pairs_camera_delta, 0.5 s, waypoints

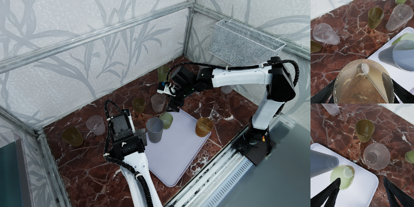R 69 -4 785, -54 41 73, 21 -78 59, 94. L -106 142 632, -12 8 99, 98 -14 13, 82. Camera 759, 0 -60 -80

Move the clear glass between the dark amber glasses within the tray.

R: position x=-12 y=-26 z=+28 rotation rx=+1.0 ry=+4.6 rz=+8.2 grip=+1 | L: position x=+37 y=+14 z=+20 rotation rx=+1.8 ry=+2.1 rz=+1.7 grip=-5
